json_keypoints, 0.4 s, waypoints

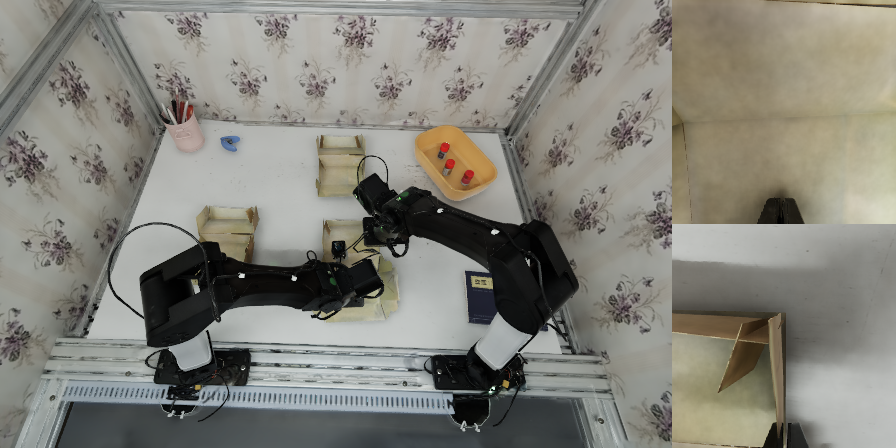R 301 -94 68, 30 2 -95, 7 -100 0, 1. L 180 -10 18, 38 -18 -91, -1 -98 19, 0. Camera -118 15 832, 51 0 -86, 2 -100 1
{"right": {"points": [264.5, -96.5, 182.6, 299.8, -83.6, 68.1, 301.2, -105.0, 68.2]}, "left": {"points": [133.8, 10.8, 126.4, 179.6, -20.3, 19.4, 179.7, -0.6, 15.6]}}

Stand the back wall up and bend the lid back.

{"right": {"points": [274.3, -97.8, 195.8, 274.8, -87.4, 75.8, 276.0, -107.4, 75.8]}, "left": {"points": [135.3, 10.4, 119.7, 177.1, -22.8, 11.8, 177.6, -3.2, 7.8]}}
